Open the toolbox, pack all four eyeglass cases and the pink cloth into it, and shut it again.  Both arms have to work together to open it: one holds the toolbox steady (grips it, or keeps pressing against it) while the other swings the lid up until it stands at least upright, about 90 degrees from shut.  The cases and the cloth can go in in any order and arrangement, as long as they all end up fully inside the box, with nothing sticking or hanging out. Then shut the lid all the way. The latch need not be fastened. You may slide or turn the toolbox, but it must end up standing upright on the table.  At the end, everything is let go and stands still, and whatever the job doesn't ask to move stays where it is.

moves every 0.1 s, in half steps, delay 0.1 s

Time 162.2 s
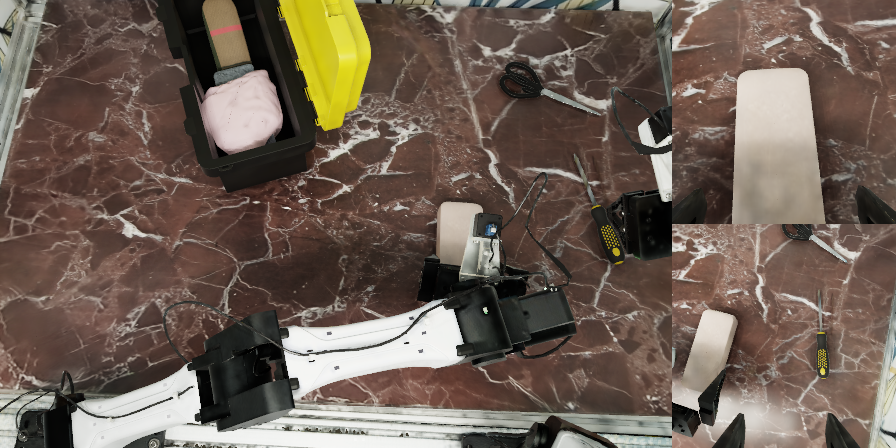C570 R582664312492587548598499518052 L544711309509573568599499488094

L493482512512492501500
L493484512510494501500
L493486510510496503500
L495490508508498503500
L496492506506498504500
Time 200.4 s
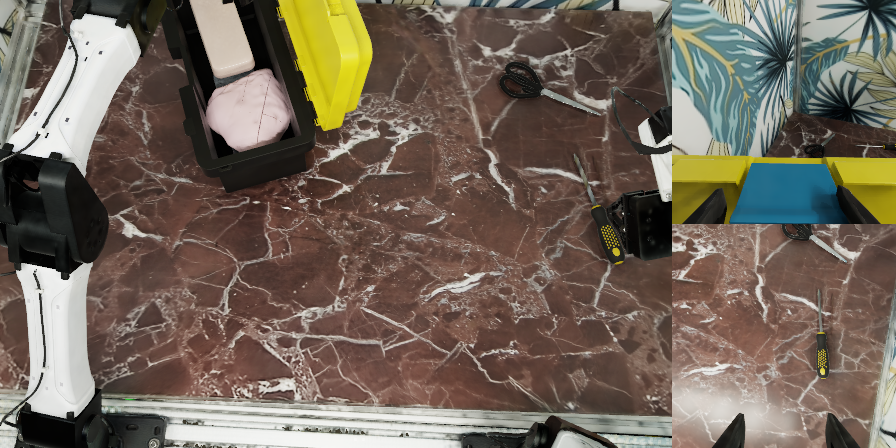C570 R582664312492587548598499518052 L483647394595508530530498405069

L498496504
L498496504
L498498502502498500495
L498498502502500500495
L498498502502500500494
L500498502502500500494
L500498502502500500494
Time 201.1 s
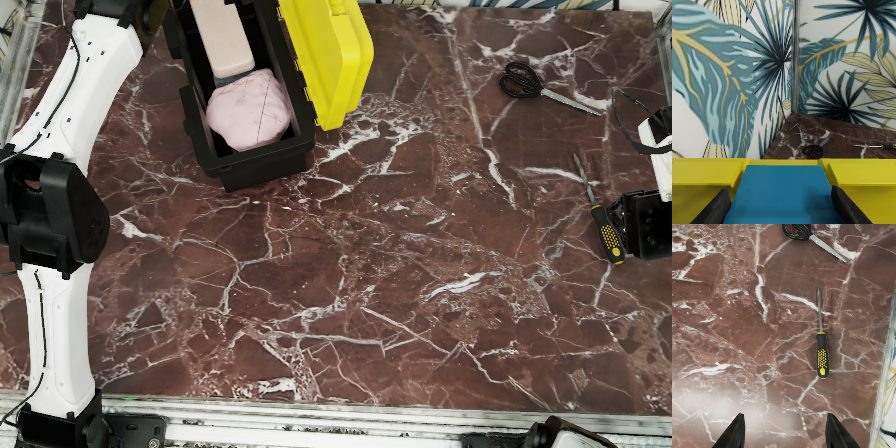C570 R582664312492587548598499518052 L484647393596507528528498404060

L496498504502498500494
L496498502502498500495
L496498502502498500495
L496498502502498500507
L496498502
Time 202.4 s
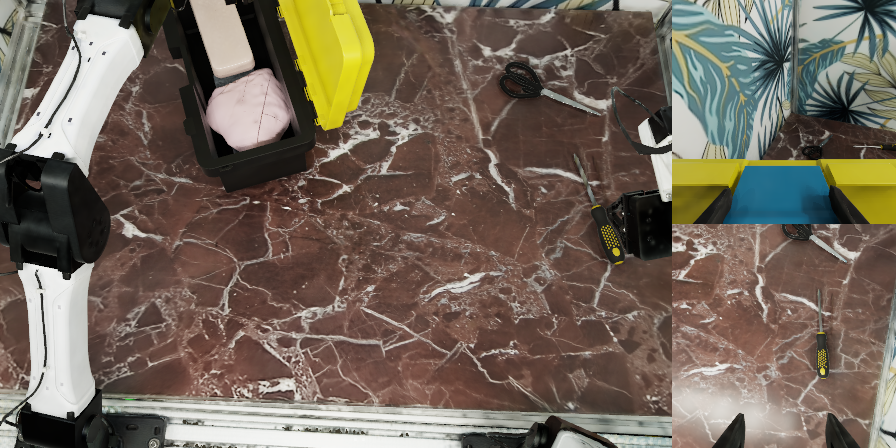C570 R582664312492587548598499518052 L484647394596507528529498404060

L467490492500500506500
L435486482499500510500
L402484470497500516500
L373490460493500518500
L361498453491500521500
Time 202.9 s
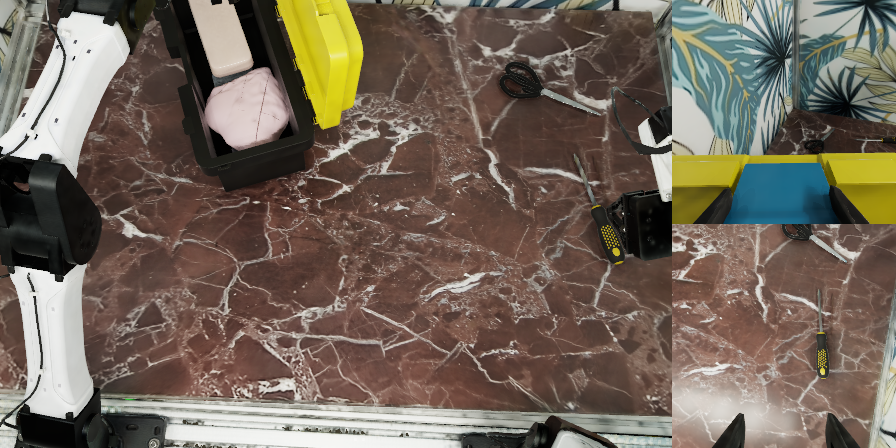C570 R582664312492587548598499518052 L471645392594513530531501405060

L371516448489502521500
L386530443487504519500
L400548442487506519500
L408562444487506519500
L415582447487506519500
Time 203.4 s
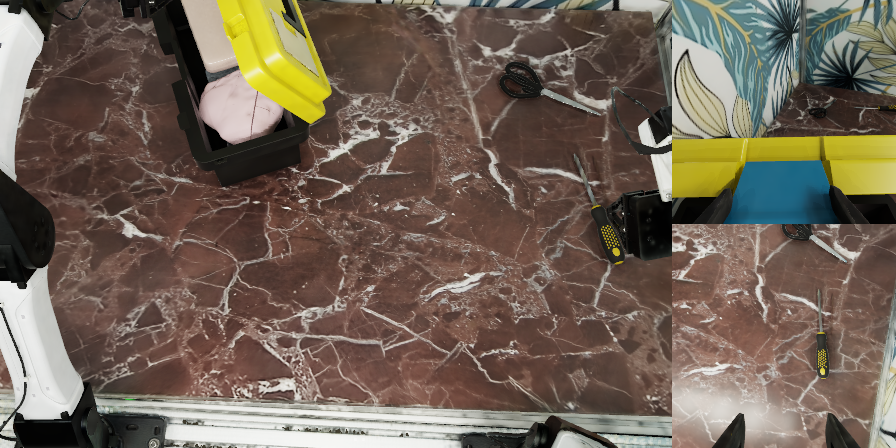C570 R582664312492587548598499518052 L448650386592524531532502405060

L421598449487506519500
L433614454487506519500
L441628460487506517500
L456632467489508517500
L470630472489508515500
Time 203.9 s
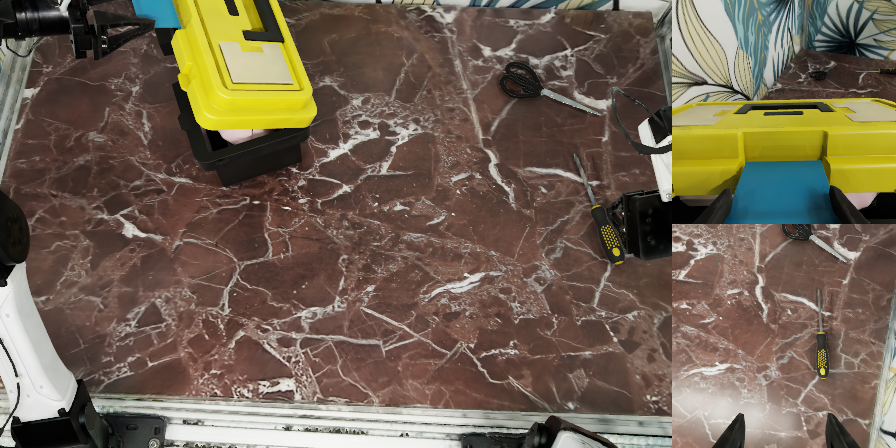C570 R582664312492587548598499518052 L433666381588534532533502406060

L487608479489508511500
L497590480490508507500
L505568484490508505500
L509558483490506503500
L513552483490506499500
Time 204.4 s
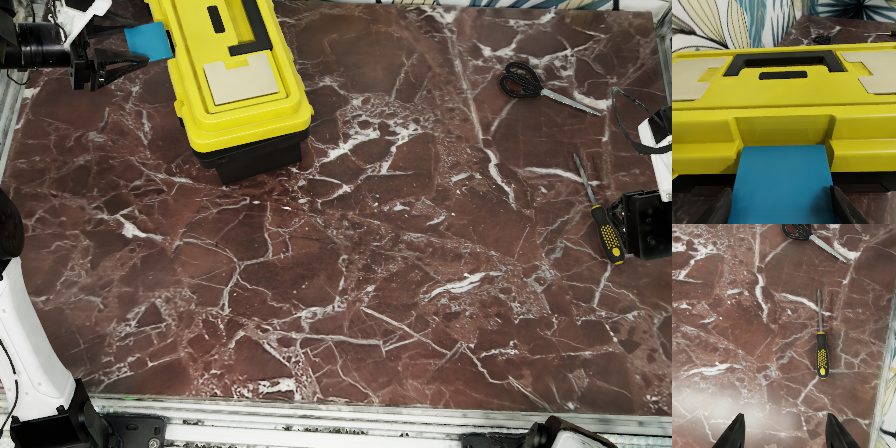C570 R582664312492587548598499518052 L428680380585542531532505405060

L513548481488506497500
L515540481486506495500
L517536479486506495500
L517530479484506493500
L519524479483506491500
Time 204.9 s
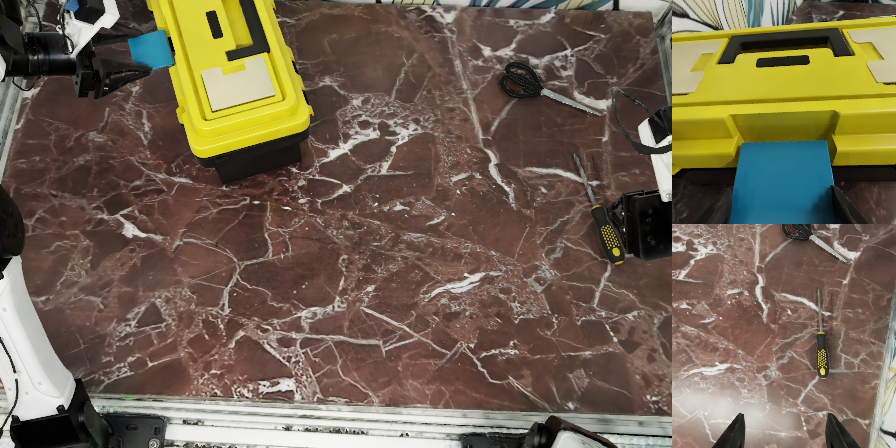C570 R582664312492587548598499518052 L428686380584544532532508405060

L519518477483504491522
L519514477483504489522
L521510477481504489513
L523504477483504487500
L521502477483504487500
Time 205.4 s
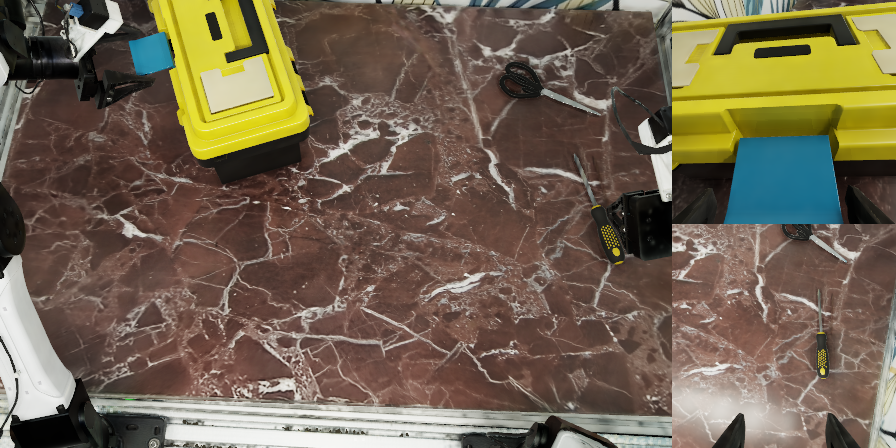C570 R582664312492587548598499518052 L427688380583546531531507405081

L517502479485504489500
L513500483487502489500
L509500489492502493500
L508498494496502494500
L506498498
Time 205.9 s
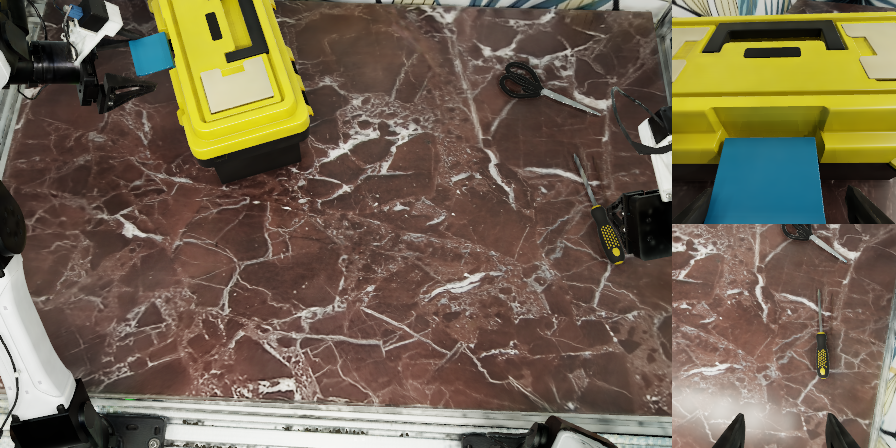C570 R582664312492587548598499518052 L429688378586543528531501405081

hold
hold
hold
L486482493498496502500
L467468488498490506500
L459438479493486520500
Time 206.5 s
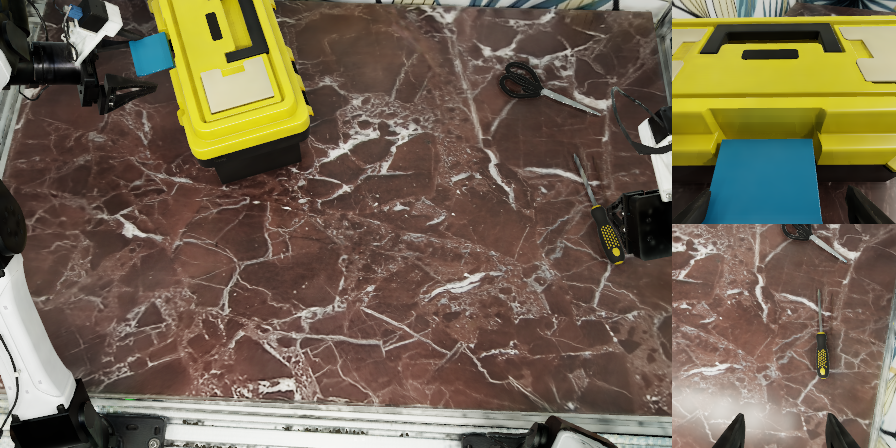C570 R582664312492587548598499518052 L429688378586543527530500405082

L454408471488480535500
L452394471487478545500
L454390471489478549500
L462420476492484537500
L471460478494488526500
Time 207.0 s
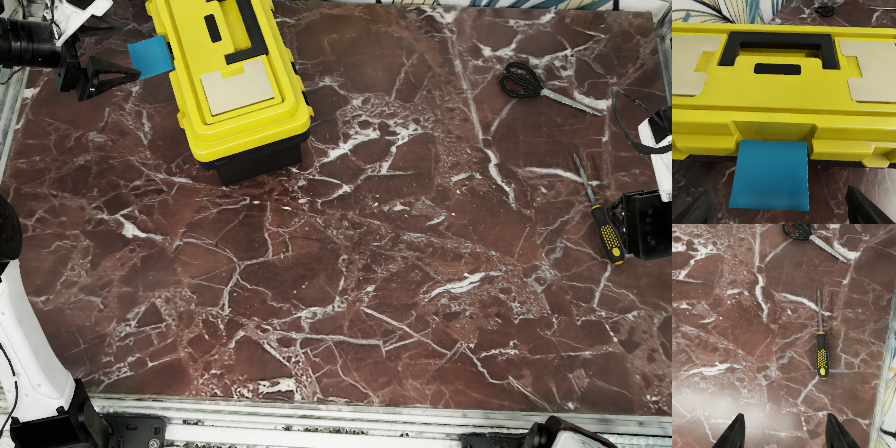C570 R582664312492587548598499518052 L425674375575558530537500407082

L477488483493490516500
L479490489497492514500
L482486493503494512500
L482484497505494512500
L486480497507496510500
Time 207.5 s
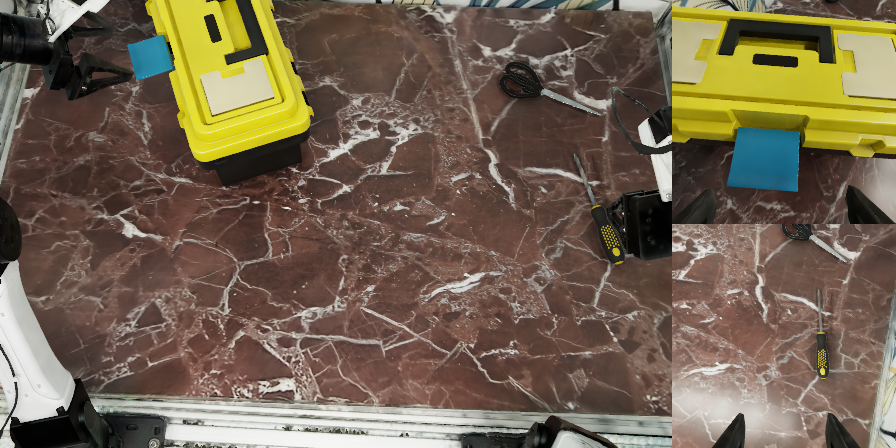C570 R582664312492587548598499518052 L423675373572563528539496408082

L490478499506496508500
L492484498504498504500
L494494500
L494504502
L496506502
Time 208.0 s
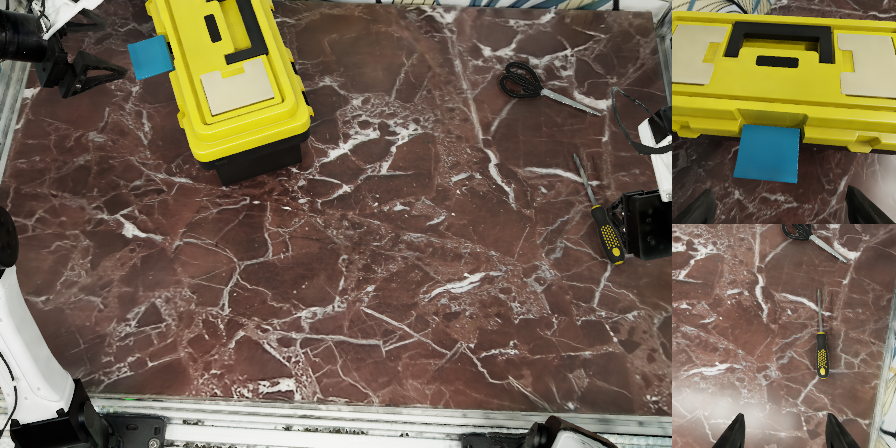C570 R582664312492587548598499518052 L422672372569565531541500409082

L496506502
L498506502
L500506502
L500504502
L500504502
L500504504
L500504504
L500504504
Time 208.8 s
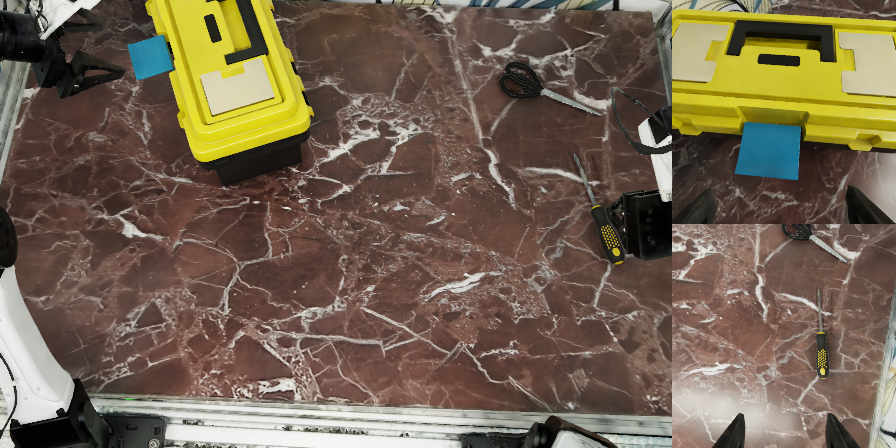C570 R582664312492587548598499518052 L422671372569565531541500409082

L500508502
L500508502
L502504502
hold
hold
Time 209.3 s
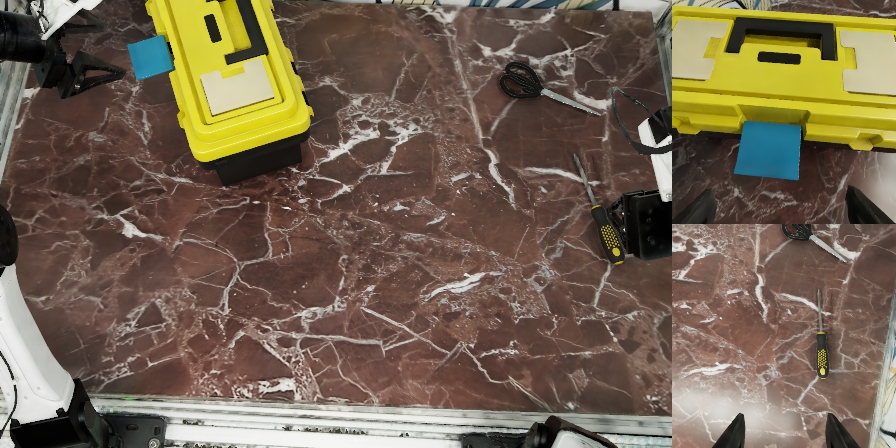C570 R582664312492587548598499518052 L422672373569565530541499409082

hold
L491510509506494494500
L481522515511488489500
L474532508515480483500
L474512504525474480500
L482484497535472480500
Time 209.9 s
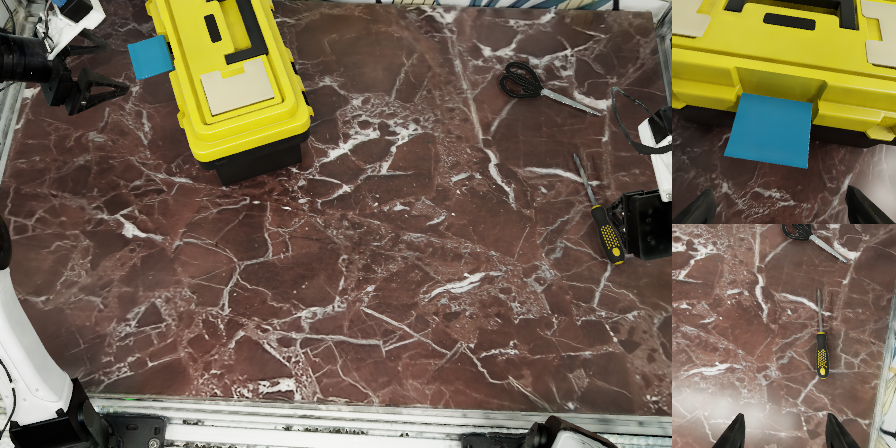C570 R582664312492587548598499518052 L418686371571562533549491413082

L488466499541472481500
L492468495543474481500
L491478491541474481500
L493488482537476482500
L493488478537476482500
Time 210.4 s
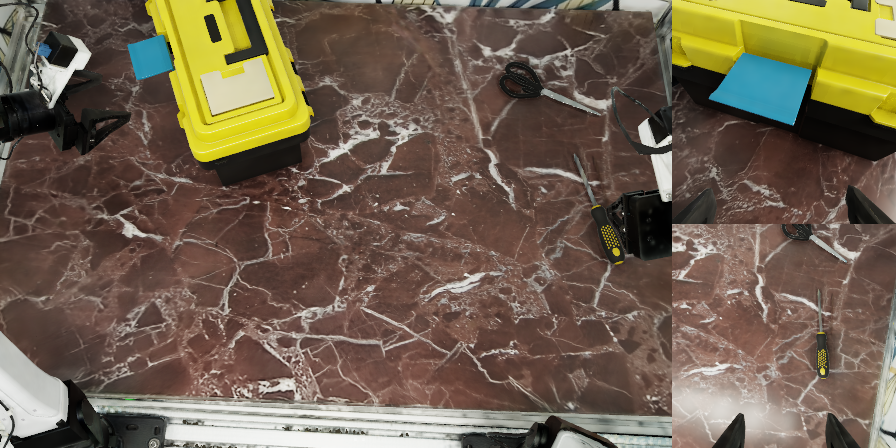C570 R582664312492587548598499518052 L417693363570549553563494423082

L494486474539478484500
L494486470539480484500
L494480472537482486500
L494474474537484490500
L497464482534486494500
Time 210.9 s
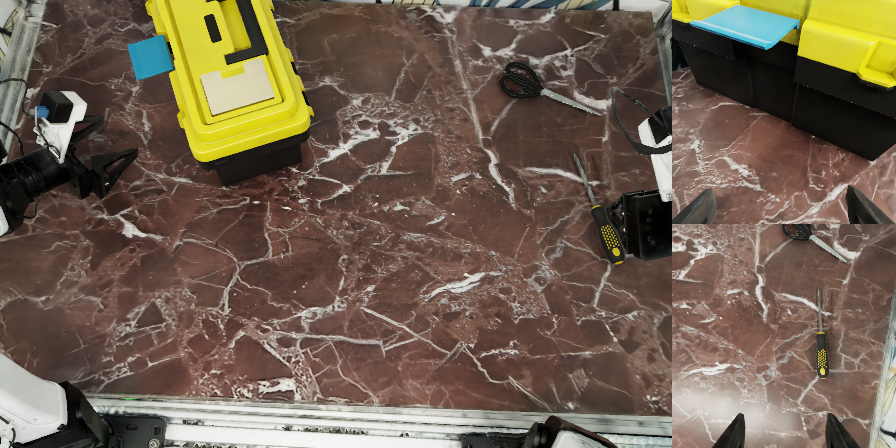C570 R582664312492587548598499518052 L416702354566536566573492432082

L497458488532490496500
L496452498528492500500
L496454502524496501500
L498460504518498503500
L498464502516498503500
